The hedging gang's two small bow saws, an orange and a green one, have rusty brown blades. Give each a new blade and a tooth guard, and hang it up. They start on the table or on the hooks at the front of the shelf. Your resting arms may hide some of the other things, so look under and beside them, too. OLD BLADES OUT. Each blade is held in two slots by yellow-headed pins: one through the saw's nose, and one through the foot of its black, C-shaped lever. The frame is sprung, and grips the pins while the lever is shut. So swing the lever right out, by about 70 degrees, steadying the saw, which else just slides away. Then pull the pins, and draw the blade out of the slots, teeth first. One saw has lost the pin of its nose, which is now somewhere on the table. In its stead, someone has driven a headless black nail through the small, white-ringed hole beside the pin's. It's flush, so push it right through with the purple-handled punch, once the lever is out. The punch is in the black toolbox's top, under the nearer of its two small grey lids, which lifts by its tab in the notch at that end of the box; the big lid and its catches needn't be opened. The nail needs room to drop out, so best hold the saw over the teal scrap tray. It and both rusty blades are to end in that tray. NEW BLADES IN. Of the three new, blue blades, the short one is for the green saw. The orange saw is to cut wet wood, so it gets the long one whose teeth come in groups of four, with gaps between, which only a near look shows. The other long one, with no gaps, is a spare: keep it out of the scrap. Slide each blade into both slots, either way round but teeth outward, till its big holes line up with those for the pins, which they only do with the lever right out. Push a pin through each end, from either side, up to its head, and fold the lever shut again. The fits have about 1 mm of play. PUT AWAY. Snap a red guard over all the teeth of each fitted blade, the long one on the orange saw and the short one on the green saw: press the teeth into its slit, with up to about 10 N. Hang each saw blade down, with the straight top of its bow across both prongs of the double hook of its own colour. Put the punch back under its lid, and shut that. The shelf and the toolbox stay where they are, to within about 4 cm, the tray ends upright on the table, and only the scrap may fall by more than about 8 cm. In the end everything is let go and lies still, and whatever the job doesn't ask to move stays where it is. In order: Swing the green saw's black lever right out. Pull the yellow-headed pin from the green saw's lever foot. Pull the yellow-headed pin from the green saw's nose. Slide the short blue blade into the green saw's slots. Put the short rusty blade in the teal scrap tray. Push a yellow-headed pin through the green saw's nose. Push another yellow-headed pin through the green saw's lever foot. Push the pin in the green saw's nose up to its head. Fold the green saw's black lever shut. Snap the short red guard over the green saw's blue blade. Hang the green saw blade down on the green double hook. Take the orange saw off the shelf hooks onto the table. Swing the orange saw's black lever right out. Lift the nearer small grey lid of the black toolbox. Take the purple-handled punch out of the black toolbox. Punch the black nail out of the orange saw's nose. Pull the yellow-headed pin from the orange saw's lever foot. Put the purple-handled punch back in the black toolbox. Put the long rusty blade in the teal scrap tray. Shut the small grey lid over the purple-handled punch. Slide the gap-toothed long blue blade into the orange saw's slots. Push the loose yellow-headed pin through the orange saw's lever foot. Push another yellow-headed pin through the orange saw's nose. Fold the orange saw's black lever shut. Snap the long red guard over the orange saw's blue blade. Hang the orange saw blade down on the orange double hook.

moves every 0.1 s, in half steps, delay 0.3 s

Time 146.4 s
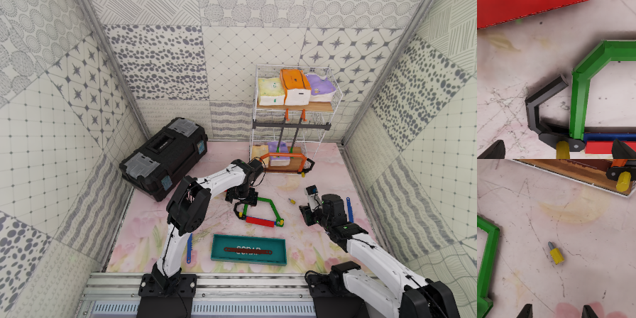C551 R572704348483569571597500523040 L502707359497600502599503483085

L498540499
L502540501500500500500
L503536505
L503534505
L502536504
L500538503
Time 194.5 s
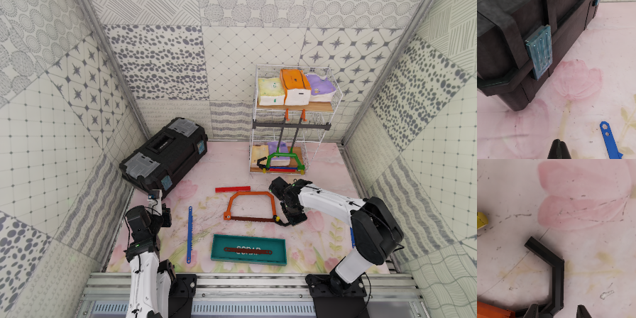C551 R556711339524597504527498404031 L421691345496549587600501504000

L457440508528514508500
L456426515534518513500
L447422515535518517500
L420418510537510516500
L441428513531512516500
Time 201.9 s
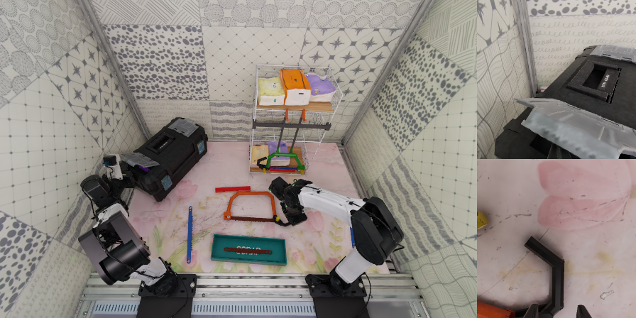C551 R556711339524597504527498404031 L387665378499515599600500501000

L533466541
L523476535
L510488522
L507492519
L508494518
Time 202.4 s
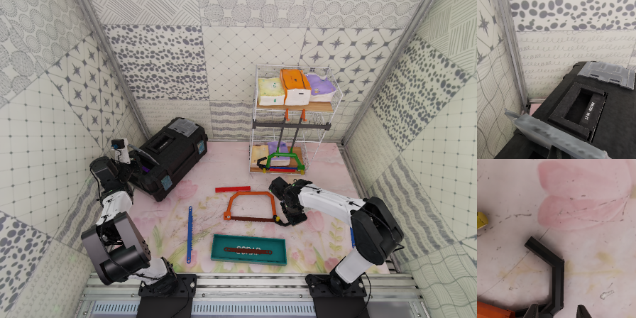C551 R556711339524597504527498404031 L395656388500516599600499500000

L511494520
L510494519
L510496516
L510496516
L510496516
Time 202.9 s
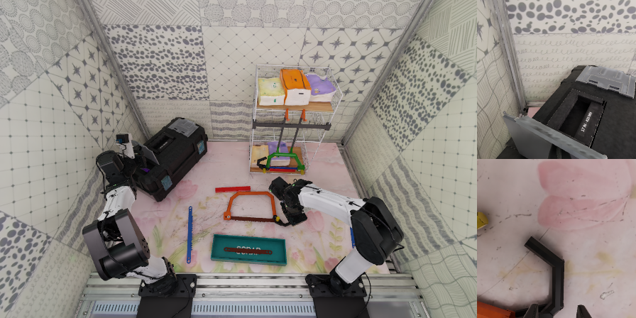C551 R556711339524597504527498404031 L397655392498516599600499502000

L511496515
L508496509
L505498504
L503496503
L503496503
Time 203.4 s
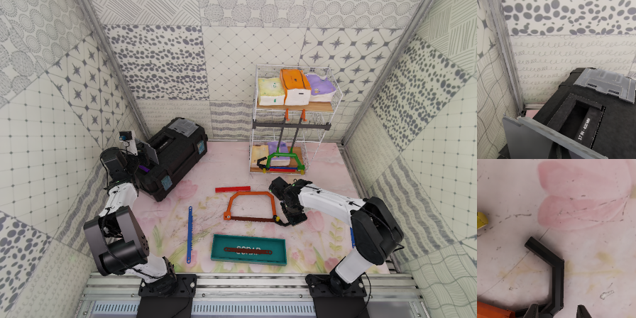C551 R556711339524597504527498404031 L399654395498517599600499502000

L503496503
L503496500
L503496500
hold
hold
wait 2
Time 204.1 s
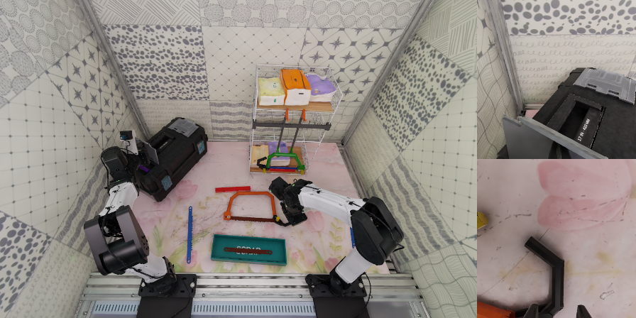C551 R556711339524597504527498404031 L399654396498517599600499502000

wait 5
L490498484
L479498466
L476502458495494496530
L474508451487486491530
L486522459475476483520
L489532470466470478500
L486538477460462476500
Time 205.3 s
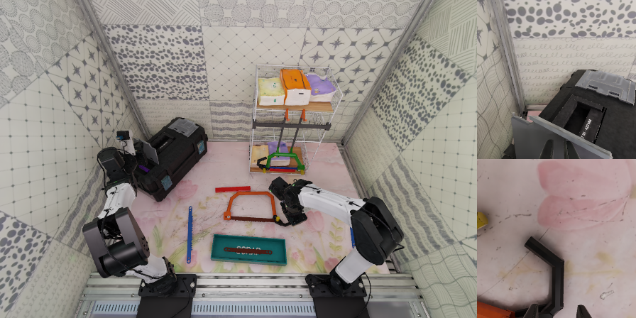C551 R556711339524597504527498404031 L397652393498516599600498503020

L484532478458460475500
L481532473458456475500
L476534469456454475500
L478538468456454475500
L478544468454454474500
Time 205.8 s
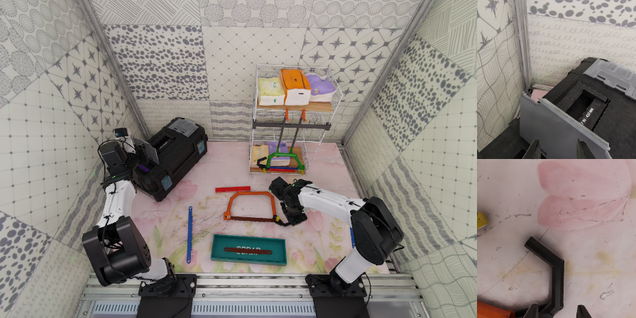C551 R556711339524597504527498404031 L398652391486533593598489519030

L479560469450454473500
L479570466447454473500
L482572463447454473500
L483566459447454473500
L484560457447454476500
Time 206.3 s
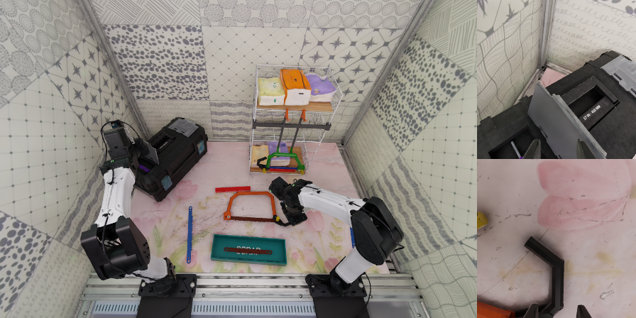C551 R556711339524597504527498404031 L398650389474550583590482540030

L485560456447456476500
L488560453446456474500
L489562448444456476500
L490560447444456476500
L493560444443456475500
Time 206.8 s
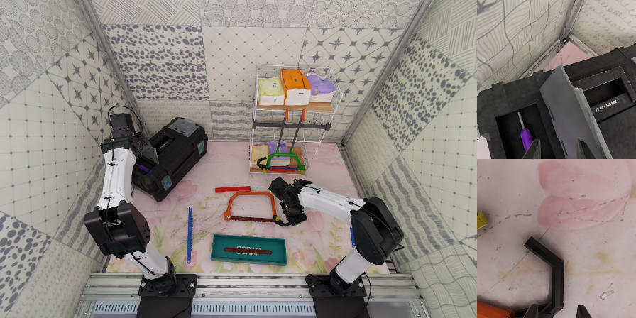C551 R556711339524597504527498404031 L397653389467573560574481565030

L492562445450466481500
L492564445459476489500
L493564444466484494500
L488554456473488498500
L486554464476490498500
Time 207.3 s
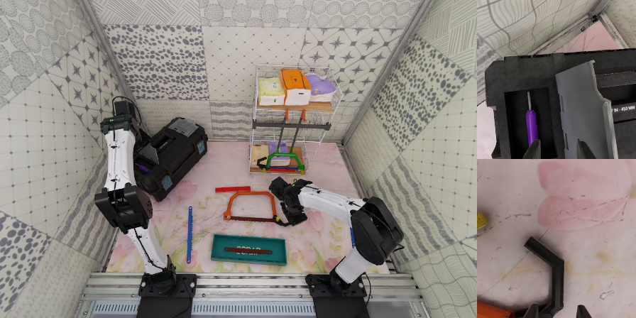C551 R556711339524597504527498404031 L397656388468587537556486582030

L485554469477490499500
L486550470477492499500
L487548473479494500500
L487544473480494501500
L487542473480494501500
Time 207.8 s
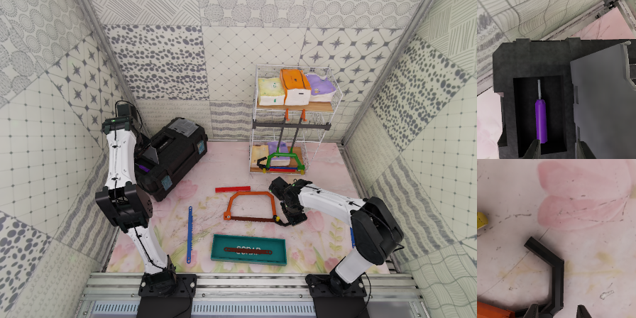C551 R556711339524597504527498404031 L398659385469590531552489585030

L485540474482494500500
L484534476483494501500
L486532477483496501500
L487526481486496501500
L492514488492498501500
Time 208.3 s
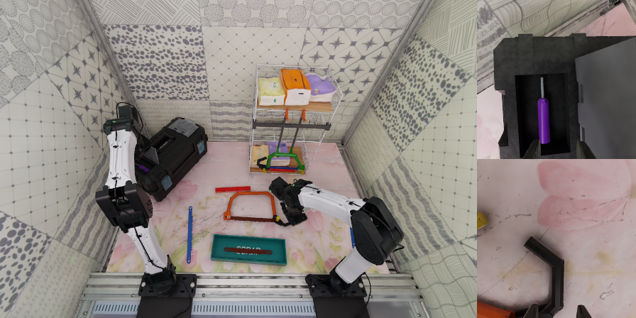C551 R556711339524597504527498404031 L398661385470591529551490585030

L497504492
hold
hold
L502494501
L502494501
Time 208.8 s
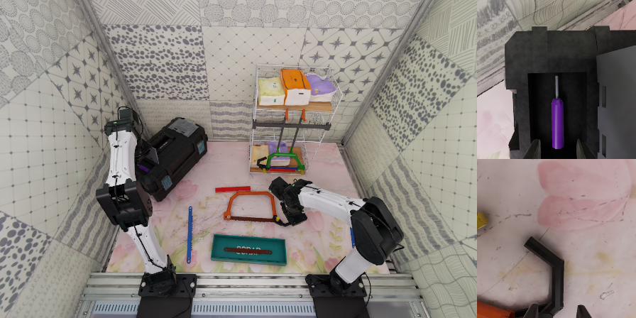C551 R556711339524597504527498404031 L396665382469593521549497587030

L502494501
L502494501
L502494501
L500494503
L500494500
L502494501
L502494501
L499494502
L500496500
L502496501
L502496501
L500496500
L499508504500500494500
L496522507497500492500
L494538510493500486500
L495554512489500482500
L498560511489500482500
L503560508489502485500
L506550505492502491500
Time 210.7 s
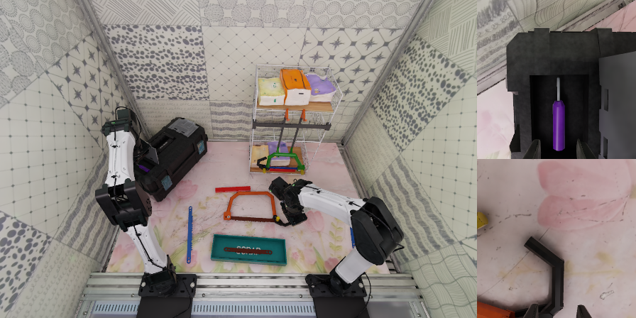C551 R556711339524597504527498404031 L395665382470593521548495587030

L506542505494504495500
L505544504494502495500
L502538507
L502536507
L502536507
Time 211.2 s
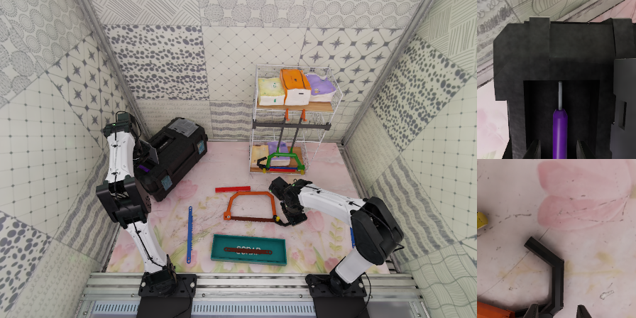C551 R556711339524597504527498404031 L394672383475595517548496588030

L502536507
L502534507
L500526506
L500520506
L502514504
